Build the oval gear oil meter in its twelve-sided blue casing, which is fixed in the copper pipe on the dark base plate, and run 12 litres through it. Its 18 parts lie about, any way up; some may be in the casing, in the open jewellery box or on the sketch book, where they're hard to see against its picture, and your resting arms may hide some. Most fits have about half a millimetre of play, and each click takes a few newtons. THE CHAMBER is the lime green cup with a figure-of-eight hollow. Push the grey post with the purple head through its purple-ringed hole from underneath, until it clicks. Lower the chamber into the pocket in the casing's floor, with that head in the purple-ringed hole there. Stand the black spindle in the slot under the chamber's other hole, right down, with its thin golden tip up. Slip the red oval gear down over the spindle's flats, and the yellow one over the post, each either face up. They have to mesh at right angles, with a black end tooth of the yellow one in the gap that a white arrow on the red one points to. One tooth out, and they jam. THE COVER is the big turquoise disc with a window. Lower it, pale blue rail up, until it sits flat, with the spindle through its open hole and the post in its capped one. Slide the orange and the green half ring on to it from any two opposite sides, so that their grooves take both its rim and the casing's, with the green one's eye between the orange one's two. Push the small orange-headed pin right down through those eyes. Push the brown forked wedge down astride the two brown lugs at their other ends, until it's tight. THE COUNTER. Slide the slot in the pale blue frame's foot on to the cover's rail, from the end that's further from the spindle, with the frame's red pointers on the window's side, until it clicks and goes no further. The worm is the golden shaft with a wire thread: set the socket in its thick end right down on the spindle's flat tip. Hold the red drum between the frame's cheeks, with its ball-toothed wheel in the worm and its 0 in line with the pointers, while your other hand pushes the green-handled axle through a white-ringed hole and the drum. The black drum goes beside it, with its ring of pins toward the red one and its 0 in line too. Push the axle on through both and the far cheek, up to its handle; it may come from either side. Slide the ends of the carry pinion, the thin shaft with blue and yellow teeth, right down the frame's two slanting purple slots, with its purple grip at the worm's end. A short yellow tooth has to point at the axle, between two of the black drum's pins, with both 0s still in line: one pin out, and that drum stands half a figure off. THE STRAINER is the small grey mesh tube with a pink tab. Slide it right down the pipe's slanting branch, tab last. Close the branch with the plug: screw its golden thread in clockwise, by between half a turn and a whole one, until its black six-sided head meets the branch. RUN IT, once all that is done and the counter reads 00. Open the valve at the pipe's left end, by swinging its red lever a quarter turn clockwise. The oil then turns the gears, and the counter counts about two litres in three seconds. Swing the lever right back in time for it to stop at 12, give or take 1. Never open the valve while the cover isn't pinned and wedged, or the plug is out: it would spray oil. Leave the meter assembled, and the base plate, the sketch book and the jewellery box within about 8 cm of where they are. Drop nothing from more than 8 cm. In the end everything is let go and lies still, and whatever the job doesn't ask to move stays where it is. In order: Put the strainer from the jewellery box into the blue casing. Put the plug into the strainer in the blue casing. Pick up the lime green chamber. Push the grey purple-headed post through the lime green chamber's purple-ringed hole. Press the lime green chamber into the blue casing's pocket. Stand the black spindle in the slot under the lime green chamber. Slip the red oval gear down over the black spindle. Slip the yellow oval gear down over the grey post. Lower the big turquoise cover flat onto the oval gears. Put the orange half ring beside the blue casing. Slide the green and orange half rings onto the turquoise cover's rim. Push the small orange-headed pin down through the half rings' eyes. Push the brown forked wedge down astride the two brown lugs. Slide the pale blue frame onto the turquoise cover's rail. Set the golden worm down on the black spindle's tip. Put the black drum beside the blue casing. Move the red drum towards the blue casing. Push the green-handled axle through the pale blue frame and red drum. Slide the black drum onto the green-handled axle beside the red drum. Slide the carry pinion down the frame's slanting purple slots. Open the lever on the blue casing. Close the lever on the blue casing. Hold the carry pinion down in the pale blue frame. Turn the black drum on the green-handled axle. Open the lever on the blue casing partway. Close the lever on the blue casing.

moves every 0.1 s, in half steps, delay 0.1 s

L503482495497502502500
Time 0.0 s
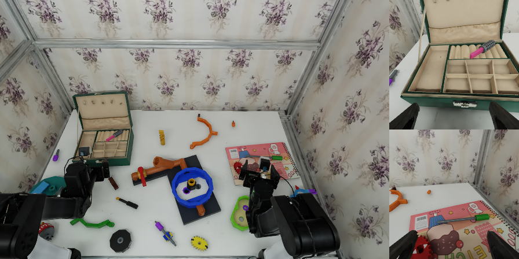C550 R564689366525512596597498475089 L399697376484536592599509514089

L509466488494504505500
L516424482485510510500
L521392481478514514500
L527376492466520519460
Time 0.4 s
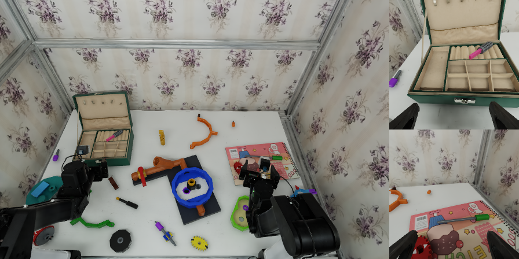C550 R564689366525512596597498475089 L400690375485537591599511512089

L528392493454522523460
L530432502439526525461
L530456509430528524481
L528476526429528523491
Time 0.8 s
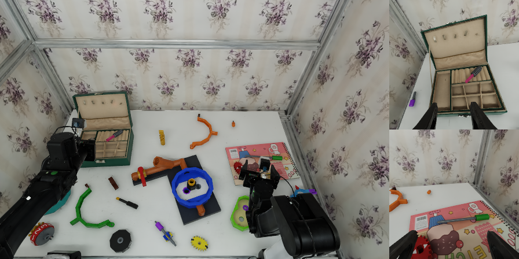C550 R564689366525512596597498475089 L403663379488544589598521502036

L524486537432530520500
L523502543436532519500
L520510545441534516500
L517516522453526511500
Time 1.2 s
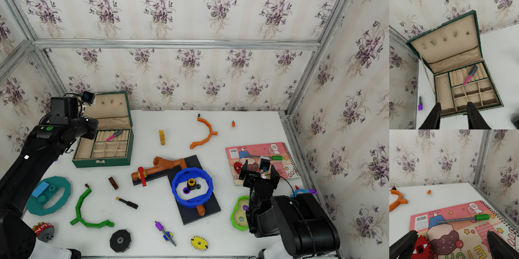C550 R564689366525512596597498475089 L407655392494566575594528483032

L513528523456528509500
L507534528453530509500
L503546546453534509500
L501566543452536507500
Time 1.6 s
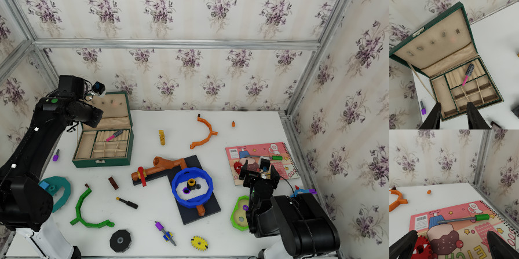C550 R564689366525512596597498475089 L408656402499578562590529466032

L497594512451538505500
L497602492451538503500
L497582480462532500500
L497572477469528499500
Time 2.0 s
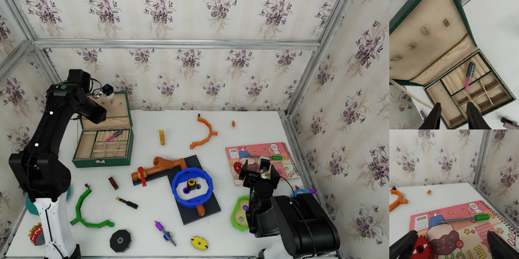C550 R564689366525512596597498475089 L407670409504589545582522447032

L497564474476526499500
L498554478483522498500
L497558477483518498500
L497552480486516495500
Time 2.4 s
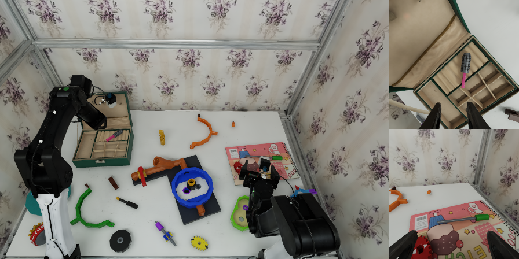C550 R564689366525512596597498475089 L406679406507594534576517437032

L499540486489514496500
L499530488493512495500
L500524490495510497500
L501522489495508497500
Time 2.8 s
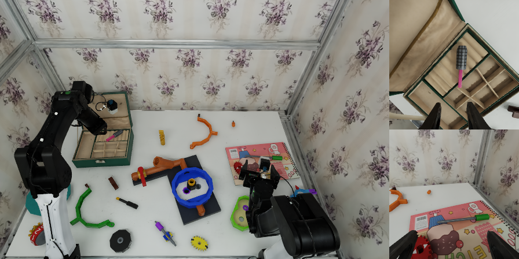C550 R564689366525512596597498475089 L405685404509595529572514432032

L501516489496506495500
L501514489496506495500
L500512487496506495500
L499504488496506495500
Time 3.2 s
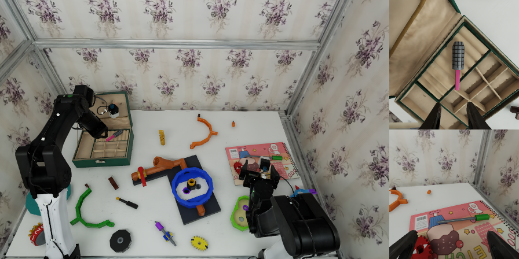C550 R564689366525512596597498475089 L405689403509596526571512430032

L500498490499504496500
L501494492499504496500
L503494490498502494500
L504490492
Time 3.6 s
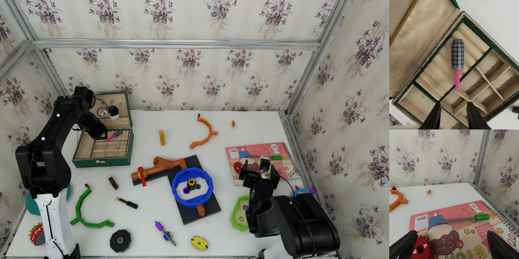C550 R564689366525512596597498475089 L405690403510596526570512430032

L504490492
L503490490
L502490493
L501490494
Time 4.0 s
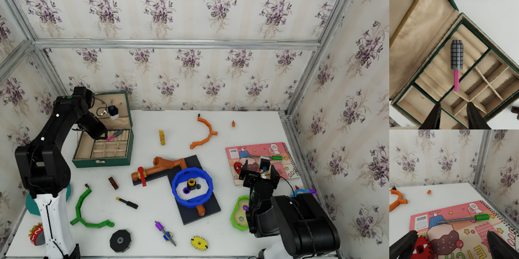C550 R564689366525512596597498475089 L405690403512596526570511429032

L502492496
L500490497
L500490500
L498490501
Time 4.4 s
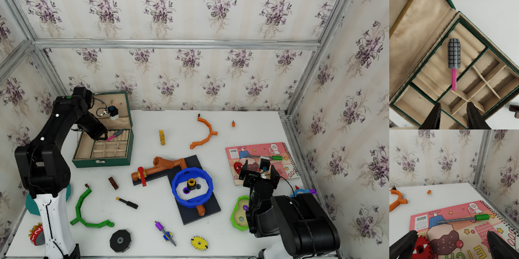C550 R564689366525512596597498475089 L405691402513596524570509429032

L500490503
L500492503
L500494503
L500496503
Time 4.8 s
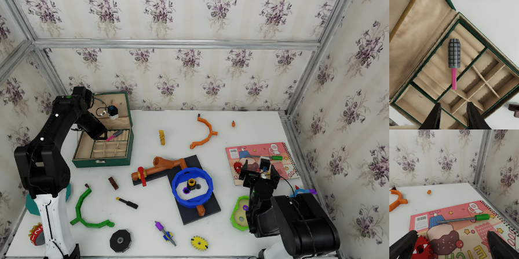C550 R564689366525512596597498475089 L405690402513596525570509429032

hold
hold
hold
hold
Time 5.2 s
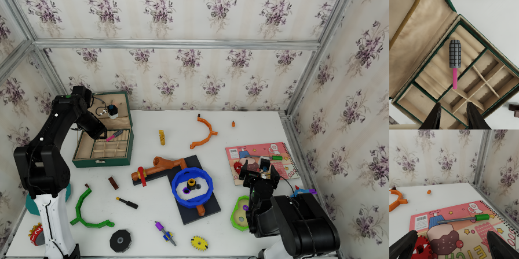C550 R564689366525512596597498475089 L405689402513596526570510429032

hold
L504520505
L508534507500500503500
L511546507
L509554505
L506550508
L506544508
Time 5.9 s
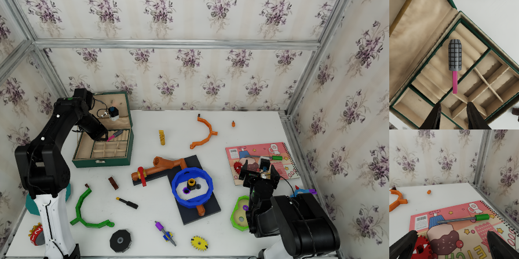C550 R564689366525512596597498475089 L405692403513596526570510429032

L508544507
L507546502
L507548502495500504500
L507550502494500505500
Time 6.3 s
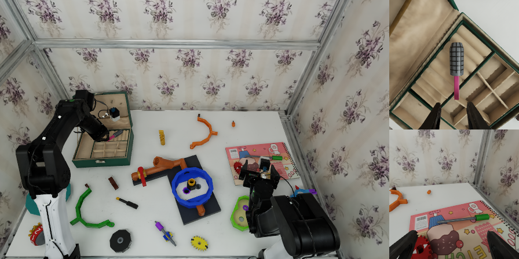C550 R564689366525512596597498475089 L405694404513595528569511429032

L506550501494498505500
L504548499492498503500
L505548496492498503500
L502546496492498503500
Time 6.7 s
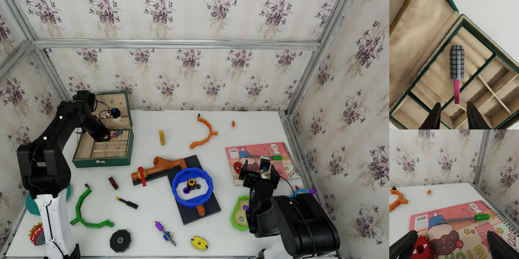C550 R564689366525512596597498475089 L406695405512595529569513429032

L503546495490498503500
L503542495490498503500
L503538495491498502500
L502534496493498501500
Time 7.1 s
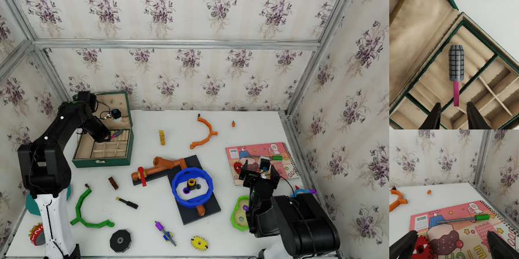C550 R564689366525512596597498475089 L406697405511595528569512429032

L499526496
L497512500
hold
hold
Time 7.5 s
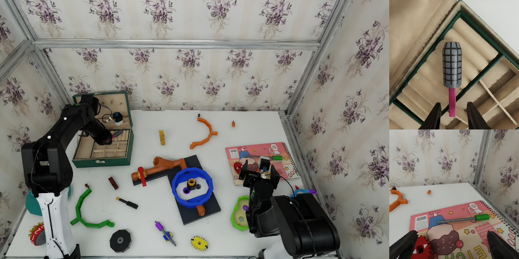C550 R564689366525512596597498475089 L406701404511596525570511429032

hold
hold
L500498500500502500476
L500498500500502500476
L500498500500502500490
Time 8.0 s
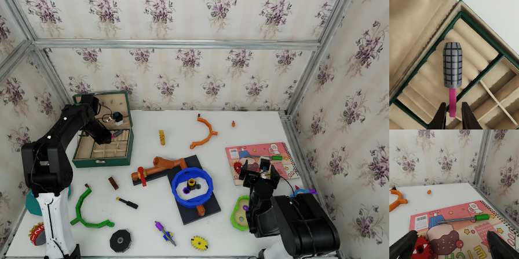C550 R564689366525512596597498475089 L406701404511596525570511429013

hold
hold
hold
L501498502500500500494
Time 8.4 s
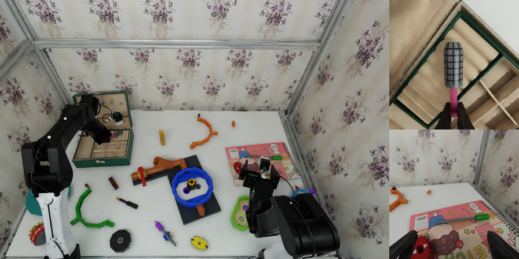C550 R564689366525512596597498475089 L406701404511596525570511429007

L501498502500500500494
L501498502500500500495
L500498503500500500495
L500496503501500502495
